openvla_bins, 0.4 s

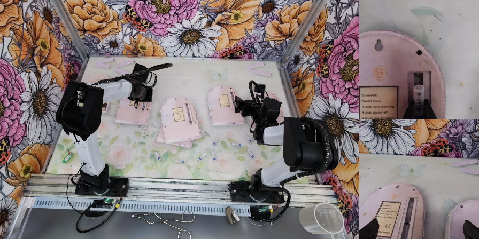R 302 -97 902, -14 -66 74, 99 -10 11, 93. L -170 -111 986, 5 5 100, 99 9 -6, 11. Camera 842, 0 -51 -86

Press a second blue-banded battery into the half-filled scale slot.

128 128 128 128 128 128 255 128 113 113 100 125 130 67
